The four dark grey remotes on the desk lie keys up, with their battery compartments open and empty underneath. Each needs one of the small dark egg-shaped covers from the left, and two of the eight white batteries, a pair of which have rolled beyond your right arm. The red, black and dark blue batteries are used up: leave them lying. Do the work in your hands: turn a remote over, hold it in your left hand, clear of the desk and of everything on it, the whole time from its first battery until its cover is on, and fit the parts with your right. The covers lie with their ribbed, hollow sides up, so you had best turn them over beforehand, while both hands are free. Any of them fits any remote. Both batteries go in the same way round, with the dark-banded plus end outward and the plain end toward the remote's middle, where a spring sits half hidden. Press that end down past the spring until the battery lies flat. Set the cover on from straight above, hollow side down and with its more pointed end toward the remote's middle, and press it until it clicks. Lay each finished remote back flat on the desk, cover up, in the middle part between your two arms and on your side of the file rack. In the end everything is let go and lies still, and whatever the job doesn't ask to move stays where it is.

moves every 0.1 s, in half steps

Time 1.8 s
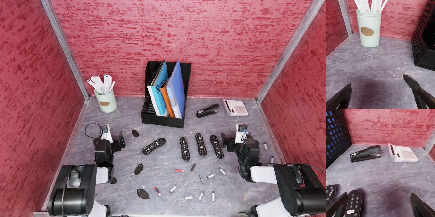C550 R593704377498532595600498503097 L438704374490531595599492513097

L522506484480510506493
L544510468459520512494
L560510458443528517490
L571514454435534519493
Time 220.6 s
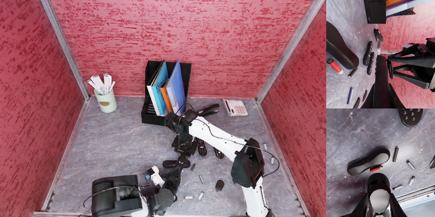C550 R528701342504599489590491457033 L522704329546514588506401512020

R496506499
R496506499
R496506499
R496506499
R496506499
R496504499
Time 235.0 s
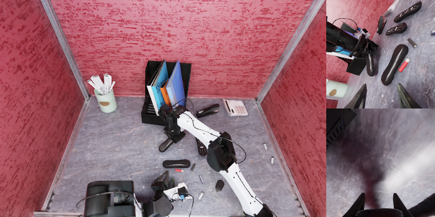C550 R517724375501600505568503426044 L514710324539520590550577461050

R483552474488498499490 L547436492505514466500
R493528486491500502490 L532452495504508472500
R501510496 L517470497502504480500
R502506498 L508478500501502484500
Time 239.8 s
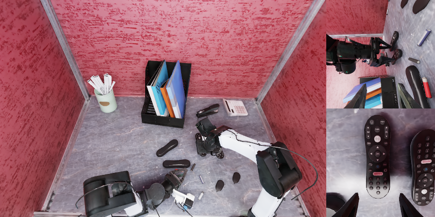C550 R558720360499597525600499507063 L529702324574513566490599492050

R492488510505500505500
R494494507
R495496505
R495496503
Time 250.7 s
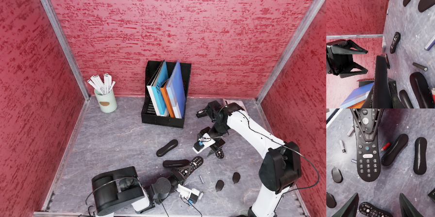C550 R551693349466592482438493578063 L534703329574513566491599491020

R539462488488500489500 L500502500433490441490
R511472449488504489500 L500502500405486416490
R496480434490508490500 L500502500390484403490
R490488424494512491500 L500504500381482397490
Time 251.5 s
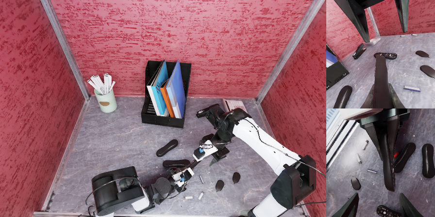C550 R548687332468592480445499584063 L534702329574512566562523425020

R479508446499522496500 L500506500375482394490
R481508447501522496495 L500506500375482394490
R481508447501524496495 L500506500376482392490
R480508449501524496493 L500506500375482394490
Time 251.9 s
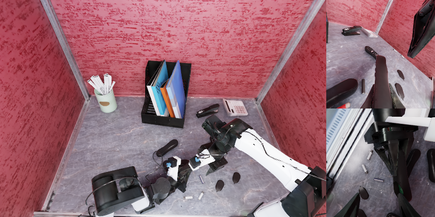C550 R544687323467592482451499587059 L534702329574512566563456436020

R480508451501524496500 L500506500375482394490
R479510453503524495494 L500508500375482394490
R479512453503526495500 L500508500375482394490
R479518455503526497494 L476510526412470422490
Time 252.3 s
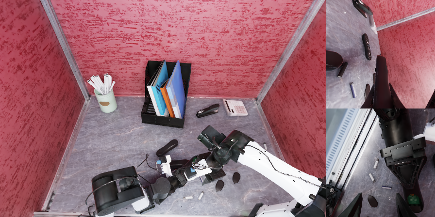C550 R540687312466593484459501591051 L534702329575512566524403490020

R481524457503528497500 L450514551445458451490
R482540468503528497494 L428514569471448475490
R482550478504528499500 L412516577484442490490
R487562495504528499494 L405516572491440496490
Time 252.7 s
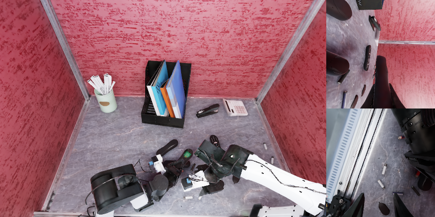C550 R538693303467593485468504595044 L525702338560512579507401510020

R488566508506526501495 L401514569494440501490
R488566518508524502493 L397516562495440503490
R488566520509522504500 L392514557497440505490
R486564519511522506494 L401518542496446507490
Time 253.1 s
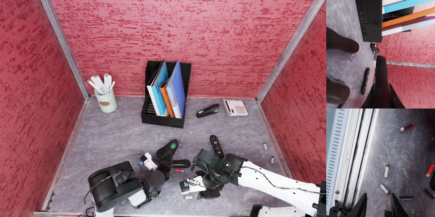C550 R539704302467594488478505597036 L511702348536511593501401511020

R486564519511520506500 L411518532496452507490
R486562519511520506494 L432516522496462507490
R483562521511520506500 L443516517494470507490
R485560521511520506494 L457516511494478509490
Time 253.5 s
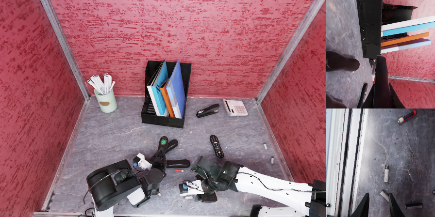C550 R538714302466594491487505599029 L503701352520510597498401511020

R486558519509518506500 L468518507494482509490
R488546520509514506500 L477520503494488511490
R488534518509510504500 L484522501494490511490
R488520516509508504500 L486522499494492511490
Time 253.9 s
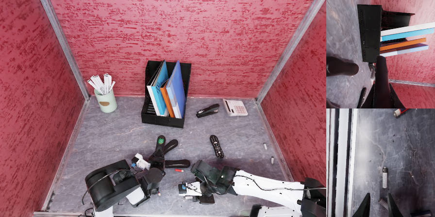C550 R538719303464593494493504600026 L500701352516510598497401510020

R491514514508504502500 L488522499494494511490
R497514512506504499500 L490522500494496511490
R500514510506502499500 L492520500494496509490
R502512509506502499500 L494516499496498507490
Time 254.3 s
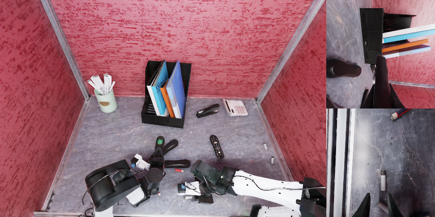C550 R537720304462593495494503600026 L499703352514512598500401512020

R502512509506502499500 L496510499497498505490
R503512507 L498506500
R501506504 L500506500
R500504502
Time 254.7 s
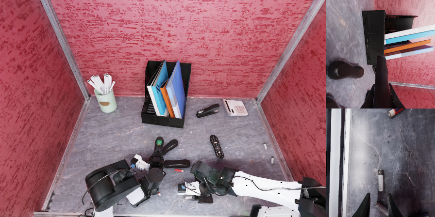C550 R537721304463593498495501600026 L499704352513514598502401513020

hold
hold
hold
hold
R498524502498496498500
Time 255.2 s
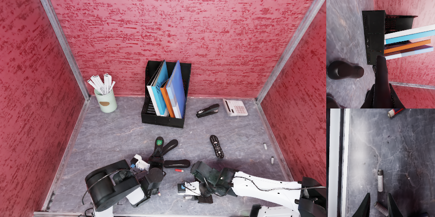C550 R537721305463593498495500600026 L499704352513514598502401513020

R493548503498492498500
R493552503500492500500
R493536503502494502500
R486510507504494509500
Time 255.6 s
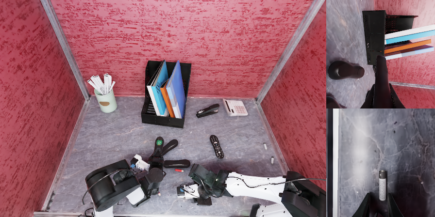C550 R538729304466594496494502600026 L499704352513514598502401514020

R484500509504496509500
R489498506503496507493
R496500501501496504493
R498498502
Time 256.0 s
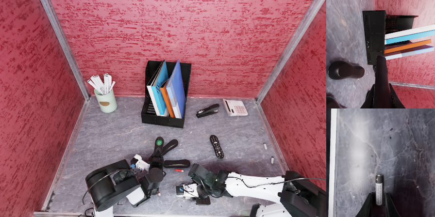C550 R536730305464593498494500600020 L499704352513514598502401514020

R498500500
hold
hold
R498498500498498502480
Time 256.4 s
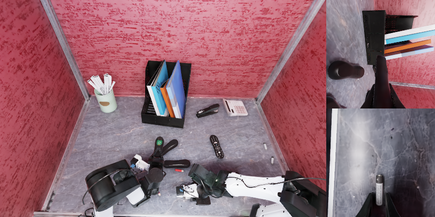C550 R536730305464593497492500600015 L499704352513514598502401514020

R497498497498498502480
R498498500498500500491
R500498500500500500492
R500498502500500500492
R500488502
R500476502
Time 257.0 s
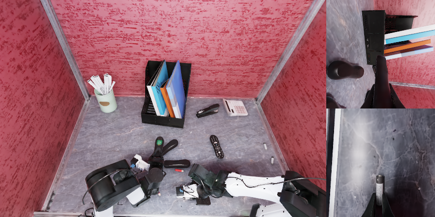C550 R536730304463593496491500600009 L499704352513513598502401513020

R500456500
R498438502
R496426509492522498491
R497430512483542492491
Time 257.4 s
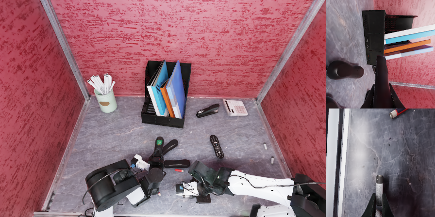C550 R535722305463593497494501600009 L499704352513513598502401513020

R503436515474560486491
R508442512469570483491
R512446513467576481491 L534500473500514500490
R514450513466578478491 L569500445500526500490
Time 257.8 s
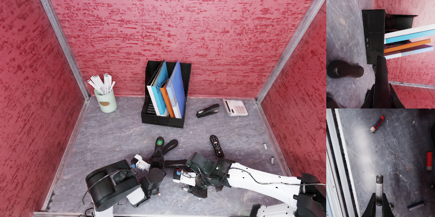C550 R533712308466594496524513596009 L501704351516513598502401513020

R513452515468580477491 L593500420500538500490
R515452517468580477491 L597500410500540500490
R514452519472582478491 L574500422500534500490
R513452523472582476491 L557500432500528500490
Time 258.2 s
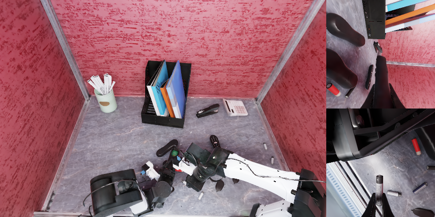C550 R531704312471595493557523579009 L516704337537513592505401512020

R513452523475582474491 L539498449500520500490
R513452525477582475491 L531500460500516500490
R515456526477582473491 L520500474500510500490
R517456528479582473491 L514500483500508500490
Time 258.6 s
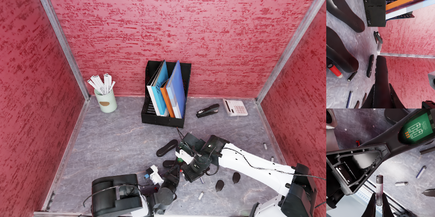C550 R529696316476597491583525550009 L521704331544513589506401512020

R513462534479584473491 L506500489
R514466538482584472491 L505500495
R512476541483584472491 L503500495
R511484545484582470491 L503500495
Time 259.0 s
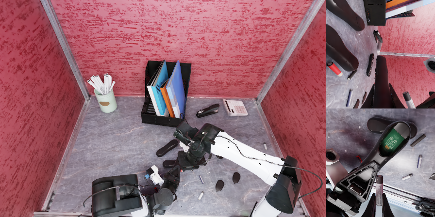C550 R527691322480597490596522518009 L522704330545513588506401512020

R510496547484582470491 L503500497
R510502549486582470491 L503500497
R512508548488582469491 L503500497
R512508548490582469491
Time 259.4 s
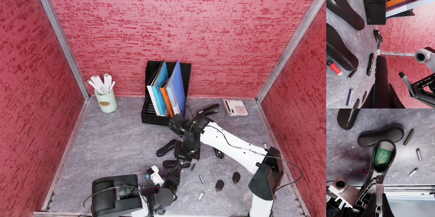C550 R524692331486598487596510475009 L522704330546513588506401512020

R516512532493560474491
R521516517498540479491
R524516503499522484491
R522514501501514486491
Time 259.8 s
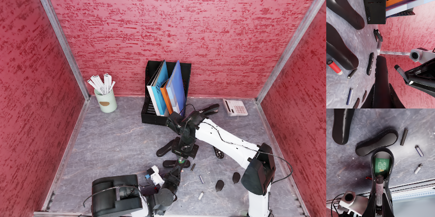C550 R523693334489599487591505458009 L522704330546513588506401512020

R522512501501508488491
R520508502503506488491
R518506504504506491491
R518506504504506491491
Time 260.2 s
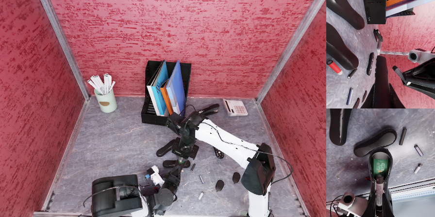C550 R524695334490599486590503457009 L522704330546513588506401512020

R518504504504506491491
R516500503504504491491
R512498503503502495491
R508498500
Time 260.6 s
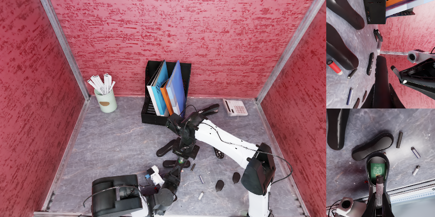C550 R525695335493599488589501455009 L522704330546513588506401512020

R507496497
R505496495
R505496495
R503496497
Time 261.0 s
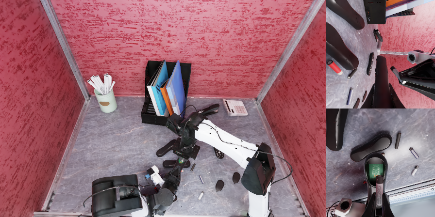C550 R526696335494599488589500455009 L522704330546513588506401512020

R500496498
R500496498
R498496500
R500496500
R498496500
R498496500
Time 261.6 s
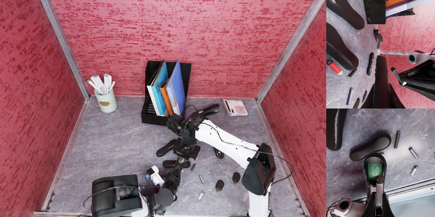C550 R526695335494599488589500455009 L522704330546513588506401512020

hold
hold
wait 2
R498508502491502502491
R497514503484502507491
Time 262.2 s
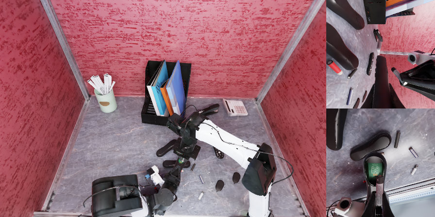C550 R526695335493599487589500454009 L522704330546513588506401512020

R497520505478502508491
R493526505474500509491
R489526502476498507491
R486528499483496504491
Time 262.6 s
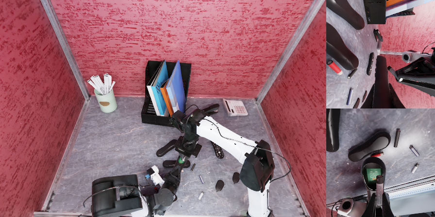C550 R527697336489597479587499452009 L522704330546513588506401512020

R488524497489496504491
R488522497493496503491
R492524500494496501491
R493526503494496499491
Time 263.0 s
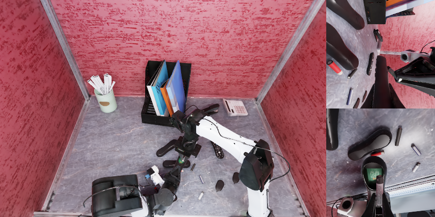C550 R527697336488597477588500452009 L522704330546513588506401512020

R493526503494498499491
R493524503
R493524503
R493524503
R493524503
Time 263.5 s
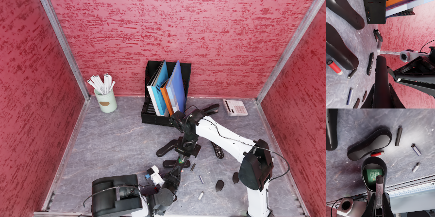C550 R526698336489597476588499452009 L522704330546514588506401512020

R493520503
R496512501
R500506502 L502492500
L502488500501498494490
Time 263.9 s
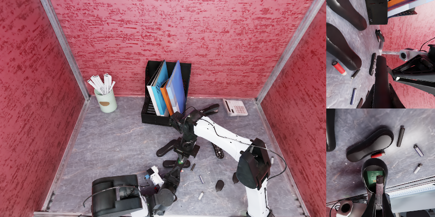C550 R526700336488596475588498453009 L522705330546515588508401513020

L502490500501498494490
L502490500
L502494502
R503498497
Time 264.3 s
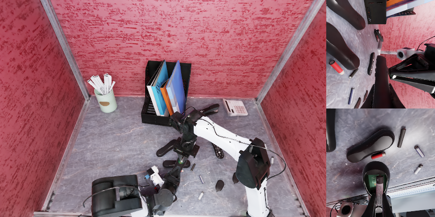C550 R525701336488596475588498453009 L522704330546514588507401512020

hold
hold
hold
hold
hold
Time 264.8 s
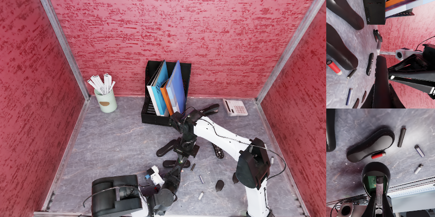C550 R525701336488596475588498453009 L522703330546513588506401512020

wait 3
R500496498500500500514
R498494500500500500508
R500494500500500500505
R498494502
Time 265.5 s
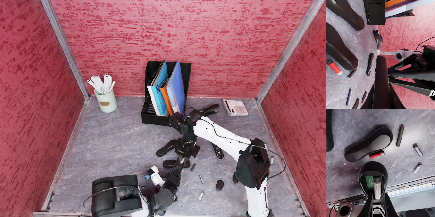C550 R526701336489596474588497453017 L522704330545513588505401512020

R495490503511498498500
R495486505517498496500
R496482507524498491500
R494476507531498490500
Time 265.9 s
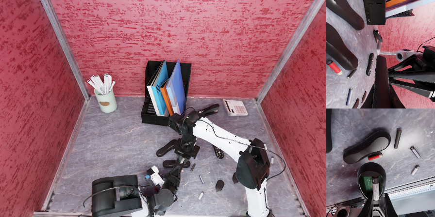C550 R527701335494597478589495454016 L522704330545513588505401512020

R494476509526498495500
R494478511521500498500
R495484515514502501500
R493488515512502503500
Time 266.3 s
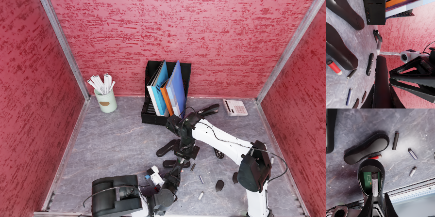C550 R527699335497599483589495455016 L522704330545513588505401512020

R491488512511502504500
R491486512509502504500
R492486510509502504500
R492488507507502504500
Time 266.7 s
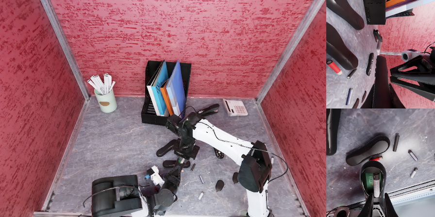C550 R527699336497599485589496454016 L522704330545513588505401512020

R493490505505500505500
R493492503
R496498501
hold
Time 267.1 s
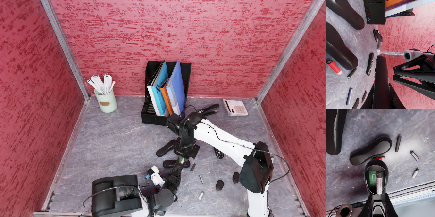C550 R526698337495599488589499454016 L522704330546513588505401512020

hold
R498504498500498500490
R497508495498498500490
R497512493
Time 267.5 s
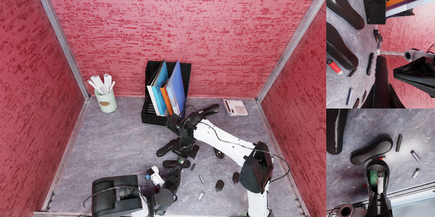C550 R525698337495599488589499454004 L522704330546513588505401512020

R499518494
R501524494
R504528493
R503546488 L498484500
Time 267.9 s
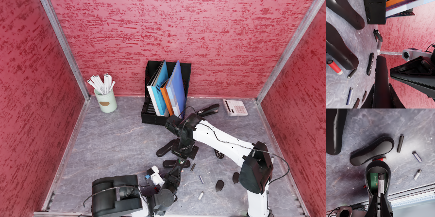C550 R525700336495599488589499455004 L522704330546514588506401512020

R501560484 L498470500
R499564484 L500458500
R499554487 L502444502504500493490
R500546490 L503438505506498483490
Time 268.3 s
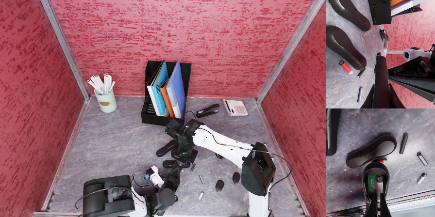C550 R525705335493599490589501455004 L521707329545522586518403516020

R504540493495500495500 L507434506507496477490
R506534493495500495500 L509430506510496471490
R508532493495502493500 L511428506511496470490
R508532493491500486500 L510428508511496470490
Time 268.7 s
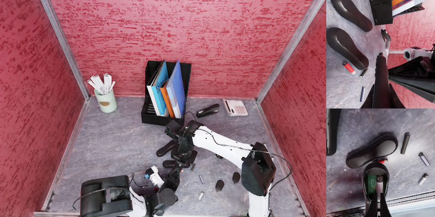C550 R524706335493599490589502455004 L521707329545524586520403516020

R508532493488500479500 L510428508511496470490
R508530493483498472500 L510428508511496470490
R509534494482496468500 L511432506510496471490
R512534492481496465500 L511444504507498475490
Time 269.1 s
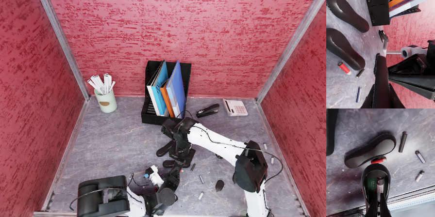C550 R523705335500599486590494456004 L520705329545521587517403515020

R517538489479496463500 L511448504507498475490
R517542489484498470500 L511452504507498477490
R517546489487498477500 L511456504507500477490
R516536493490498481500 L511466504505500478490
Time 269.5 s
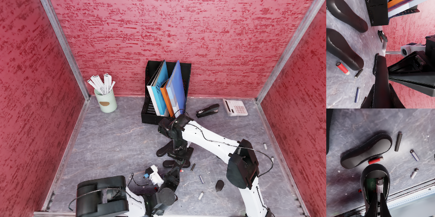C550 R524704335507598483589486457004 L521704329545520587517402514020

R513530495491498484500 L511474504505498477490
R513526497491498484500 L512482503505500478490
R511528498491500486500 L510494502504498482490
R509528498488500487500 L505504503503498488490
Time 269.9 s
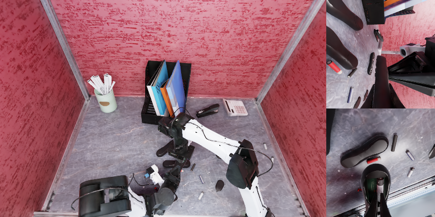C550 R525701335509598484589484457004 L522701329546515588509401512020

R506528499488500487500 L503512503502498492490
R504526499488500489500 L502520502
R505528497488500491500 L502524498
R503532495488500491500 L502526498
